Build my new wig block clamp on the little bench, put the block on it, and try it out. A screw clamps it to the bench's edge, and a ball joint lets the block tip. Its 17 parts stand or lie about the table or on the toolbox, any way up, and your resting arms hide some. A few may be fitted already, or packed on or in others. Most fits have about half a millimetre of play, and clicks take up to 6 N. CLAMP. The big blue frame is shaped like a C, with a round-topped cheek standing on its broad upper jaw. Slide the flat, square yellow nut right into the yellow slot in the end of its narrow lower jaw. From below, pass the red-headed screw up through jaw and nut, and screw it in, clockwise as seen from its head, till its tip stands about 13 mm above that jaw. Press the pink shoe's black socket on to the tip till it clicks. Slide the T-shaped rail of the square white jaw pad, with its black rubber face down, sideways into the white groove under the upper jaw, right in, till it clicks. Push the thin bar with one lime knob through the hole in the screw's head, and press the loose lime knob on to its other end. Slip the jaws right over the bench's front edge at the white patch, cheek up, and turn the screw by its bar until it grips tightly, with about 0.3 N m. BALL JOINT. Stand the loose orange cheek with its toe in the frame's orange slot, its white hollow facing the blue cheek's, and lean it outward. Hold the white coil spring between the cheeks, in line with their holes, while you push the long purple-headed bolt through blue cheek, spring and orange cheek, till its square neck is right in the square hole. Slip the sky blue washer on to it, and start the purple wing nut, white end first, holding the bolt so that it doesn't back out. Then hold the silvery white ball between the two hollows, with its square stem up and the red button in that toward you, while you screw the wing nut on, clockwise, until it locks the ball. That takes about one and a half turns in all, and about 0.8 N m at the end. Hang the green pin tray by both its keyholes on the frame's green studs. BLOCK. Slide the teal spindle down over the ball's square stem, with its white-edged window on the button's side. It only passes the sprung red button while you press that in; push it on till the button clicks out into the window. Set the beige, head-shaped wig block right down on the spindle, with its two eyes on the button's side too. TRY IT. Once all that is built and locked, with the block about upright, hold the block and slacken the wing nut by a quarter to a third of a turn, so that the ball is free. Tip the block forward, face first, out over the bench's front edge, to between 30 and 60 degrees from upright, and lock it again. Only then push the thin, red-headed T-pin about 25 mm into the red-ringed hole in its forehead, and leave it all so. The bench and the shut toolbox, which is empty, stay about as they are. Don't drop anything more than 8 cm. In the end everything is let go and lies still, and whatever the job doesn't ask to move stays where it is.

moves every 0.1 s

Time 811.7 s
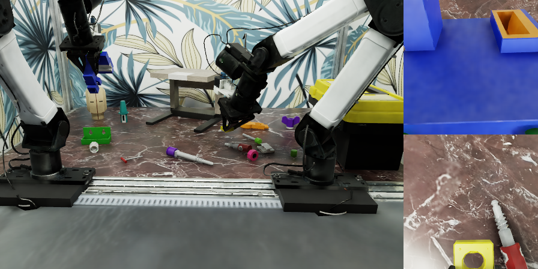C519 R519570465474582551585494552028 L423536478501591541600500497026

R490450519521476503490
R491449519522476502490
R492448518524477501490
R493446518525478501490
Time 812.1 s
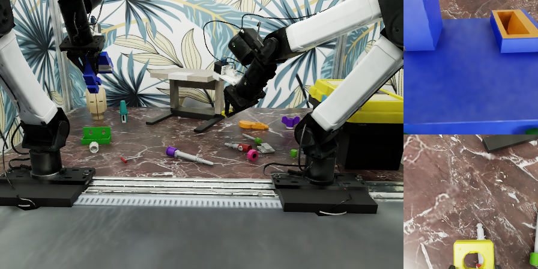C519 R520561469466576556574485565028 L423536478501591541600500497026

R494444516527480501490
R494443515528480501490
R496442514528481500490
R497442513529482499490
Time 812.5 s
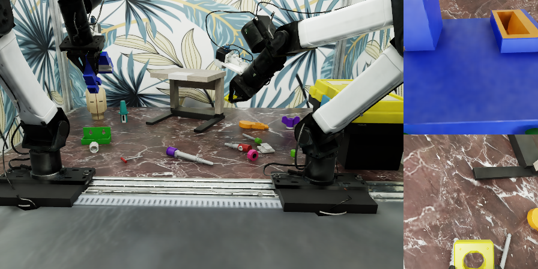C519 R522550472459565564560466573028 L423536478501591541600500497026

R498441511530483498490
R499441509530484498490
R500441508530485497490
R501441507531486496490
